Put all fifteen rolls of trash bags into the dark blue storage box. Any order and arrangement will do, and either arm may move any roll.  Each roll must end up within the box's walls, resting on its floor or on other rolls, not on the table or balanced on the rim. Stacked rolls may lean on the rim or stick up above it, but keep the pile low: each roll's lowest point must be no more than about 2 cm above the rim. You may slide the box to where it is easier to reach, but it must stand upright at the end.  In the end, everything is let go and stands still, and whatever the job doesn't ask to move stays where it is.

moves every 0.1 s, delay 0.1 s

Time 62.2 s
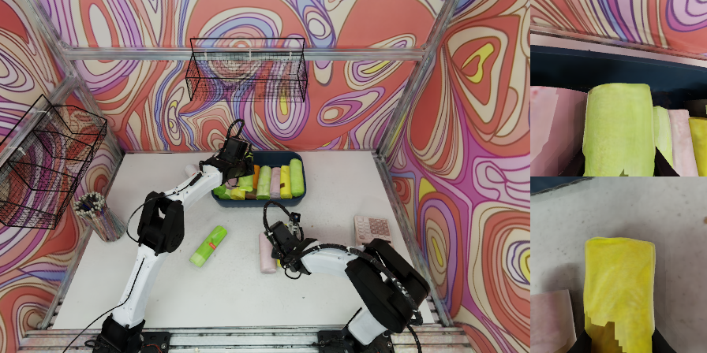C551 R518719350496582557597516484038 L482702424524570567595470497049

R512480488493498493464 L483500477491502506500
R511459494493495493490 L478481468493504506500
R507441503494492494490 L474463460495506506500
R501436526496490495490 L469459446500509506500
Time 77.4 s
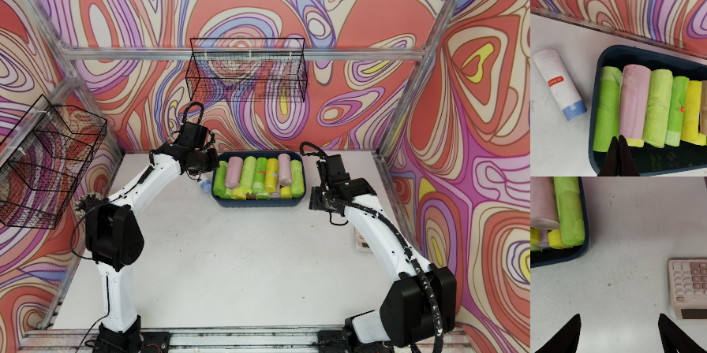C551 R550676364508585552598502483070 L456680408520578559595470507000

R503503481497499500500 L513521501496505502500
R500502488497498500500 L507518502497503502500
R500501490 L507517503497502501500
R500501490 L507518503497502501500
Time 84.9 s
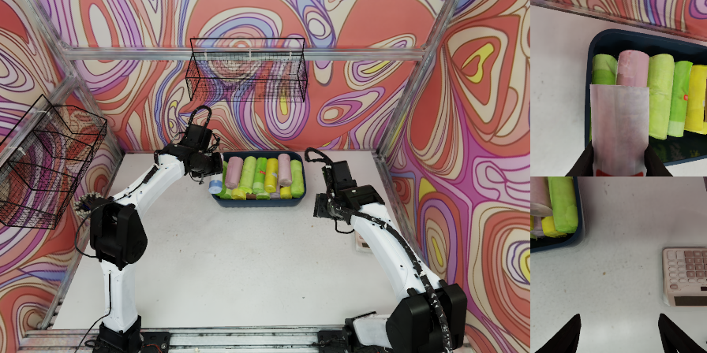C551 R551677359507587550599501483070 L458683405521581554596473503034

L509495501503504498490
L509493501503504498490
L508493501503504498490
L509493501503504498490
L507493502503504498490
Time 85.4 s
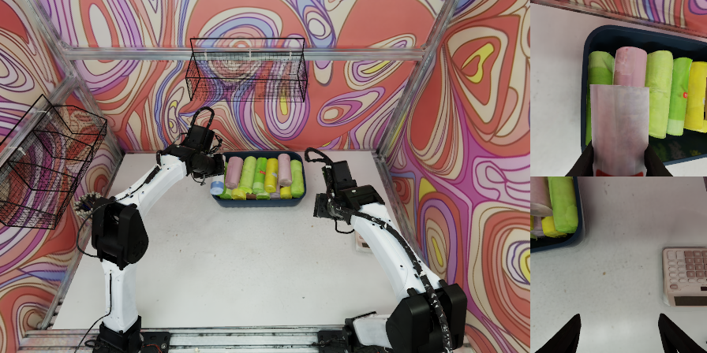C551 R551677359507587550599501483070 L459684405521582554596473502034

L505494501502503499490
L504495501
L502496500
L502496500
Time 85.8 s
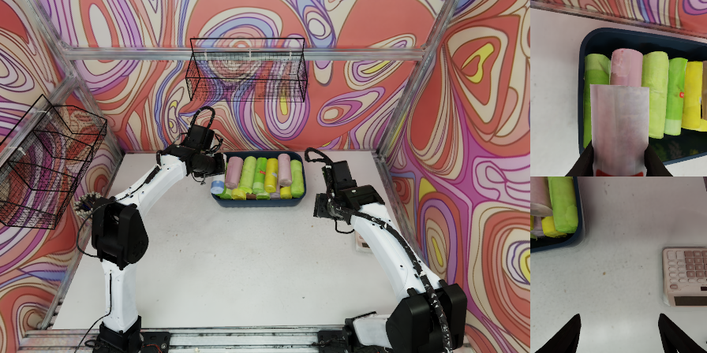C551 R551677359507587550599501483070 L459684406523581554596473500034

L502496500
L501496500
L501496500
L501496501
L501496500
L500498500
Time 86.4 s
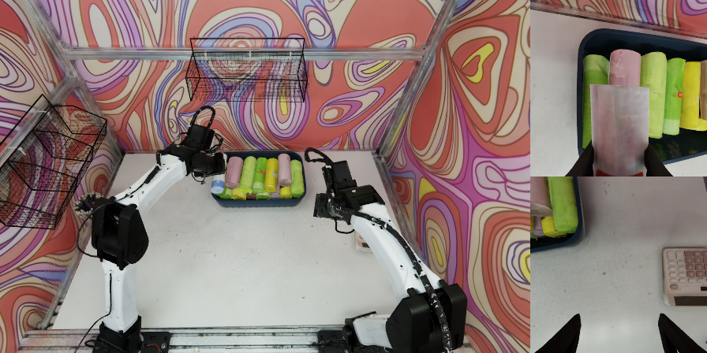C551 R551677359507587550599501483070 L460683406523580555596473499034

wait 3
L511503499498501498490
L522506499496501496490
L541508503495505493490
L555515506493507490490
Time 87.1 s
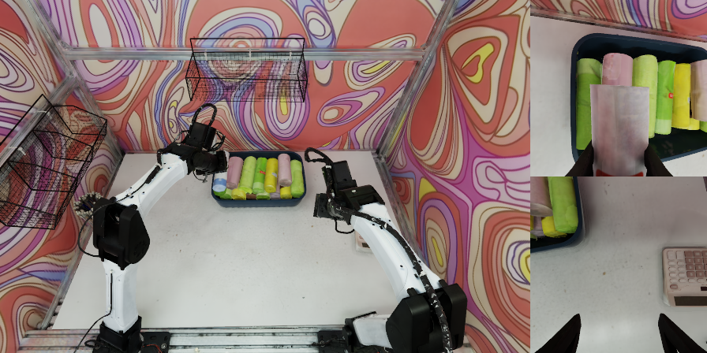C551 R551677359507587550599501483070 L464680407526579555595470497034

L560523509492509490490
L560526510493509490490
L549525513496506491490
L539524514499504491490
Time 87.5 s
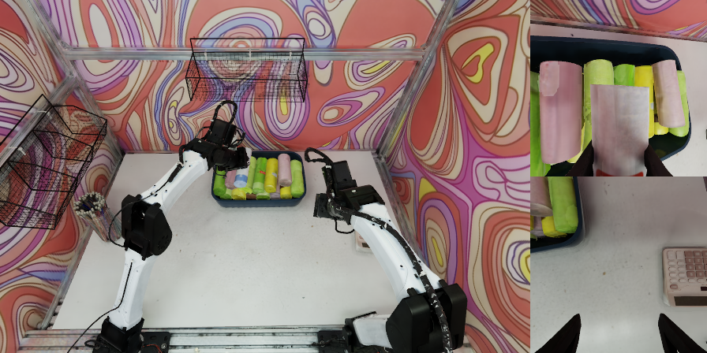C551 R551677359507587550599501483070 L483682411540576551591461487034

L521525510500502494490
L510525509501500495490
L502526506500499497490
L500527502498499498490
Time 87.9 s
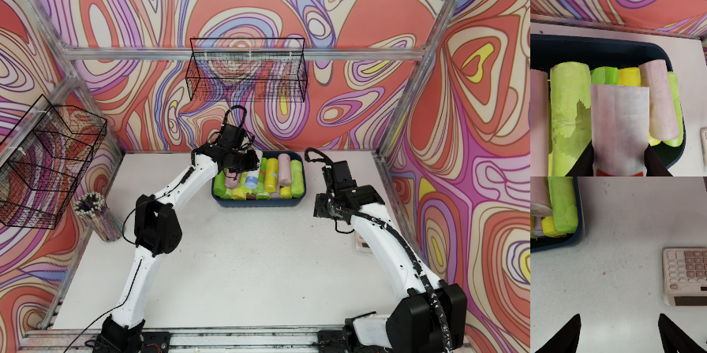C551 R551677359507587550599501483070 L491689414545574550589457483034

L498516502499498499490
L497508503
L496505502500498500519
L495505502499498500519
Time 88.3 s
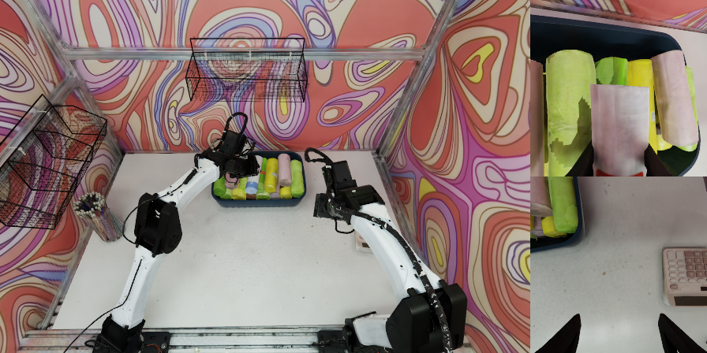C551 R551677359507587550599501483070 L491695413545575549589457484035

L489494496499498500517
L481486491499497501500
L463476477498492505500
L446465469498487508500
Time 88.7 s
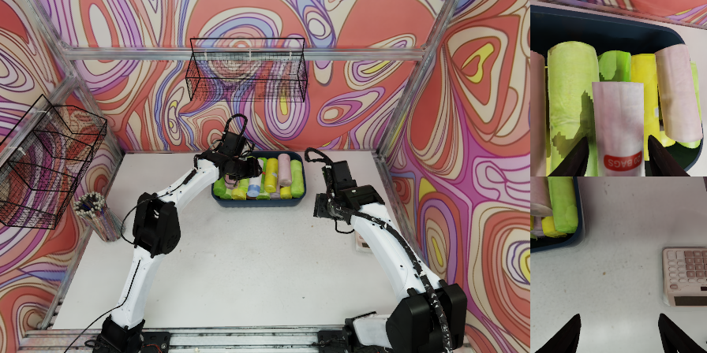C551 R551677359507587550599501483070 L489694410544577547589458485052

L428465458497482511508
L417471452497478514508
L412486446494476517509
L412496444493475519505
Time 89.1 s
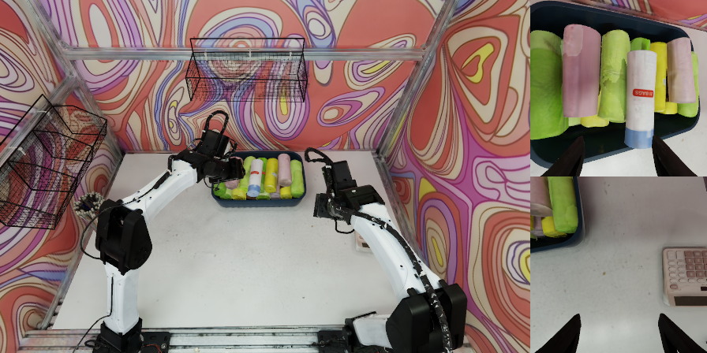C551 R551677359507587550599501483070 L471682397531580552594465496060

L415501444493475520507
L415502443492476520505
L417500444493478519500
L419499444494479518500
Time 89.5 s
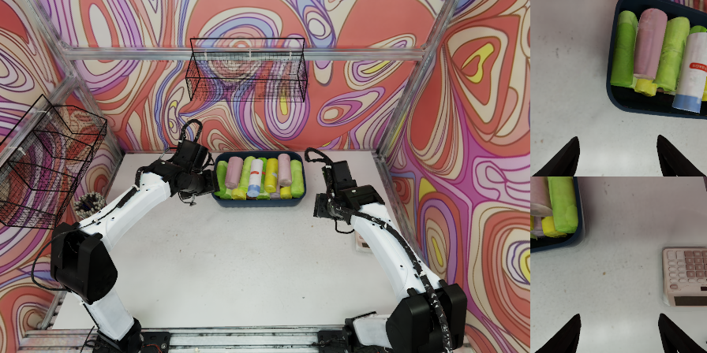C551 R551677359507587550599501483070 L449678380508585552597481516068

L423502446495482516500
L428504448495485514500
L441506459495488511500
L454507467495491509500
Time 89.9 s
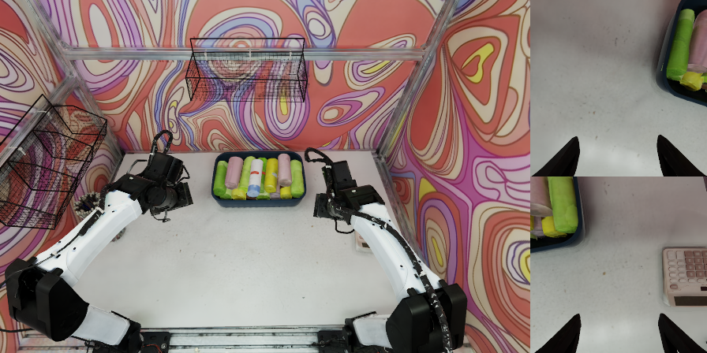C551 R551677359507587550599501483070 L429674365491585551595491531068

L471509479495495507500
L481512486495497506500
L486512490495497506500
L487511491496497505500
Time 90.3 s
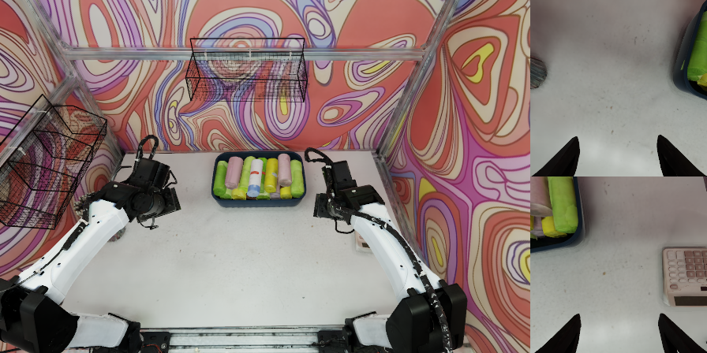C551 R551677359507587550599501483070 L423674360487585550594494534068

L487510492496497505500
L488510492496497505500
L490507494497498504500
L493504496498499503500
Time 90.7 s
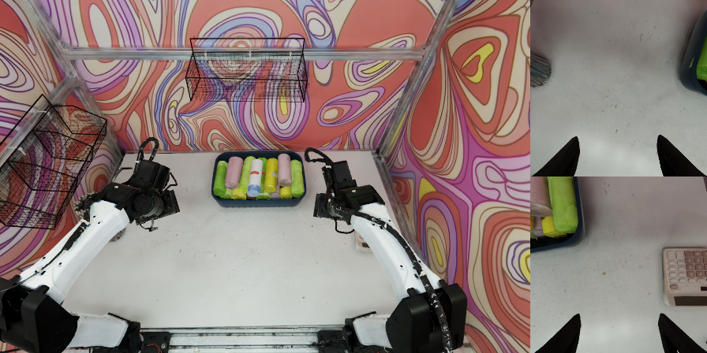C551 R551677359507587550599501483070 L421676359485586548593497536068

L496502497
L498501498
hold
hold
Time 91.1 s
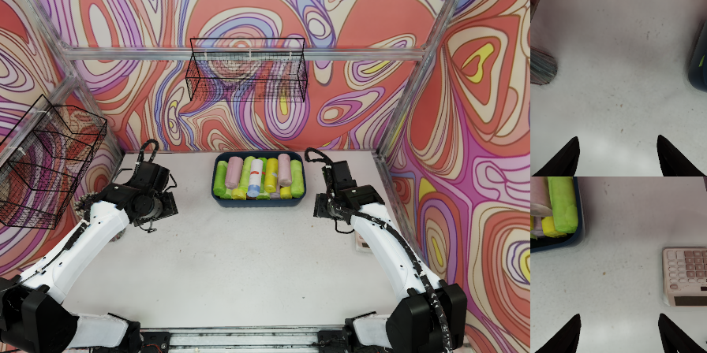C551 R551677359507587550599501483070 L419676358482586547593499537068

hold
hold
hold
hold
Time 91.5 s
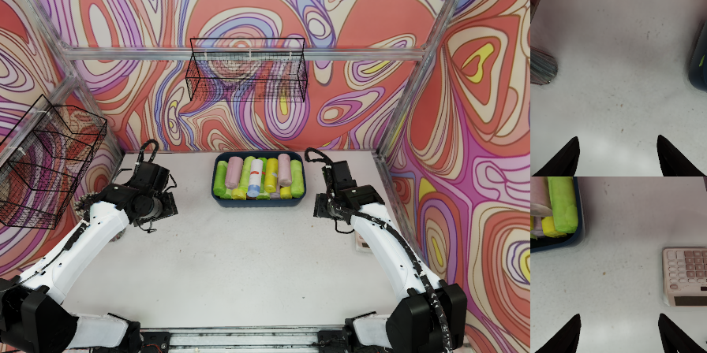C551 R551677359507587550599501483070 L419676358482586547593499536068

hold
hold
hold
hold
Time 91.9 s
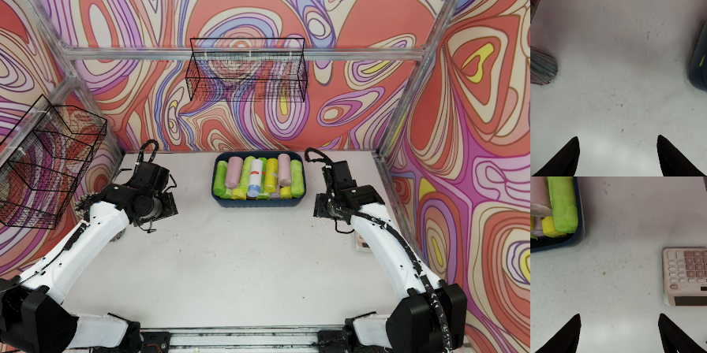C551 R551677359507587550599501483070 L419676358482586547593499536068

hold
hold
hold
hold
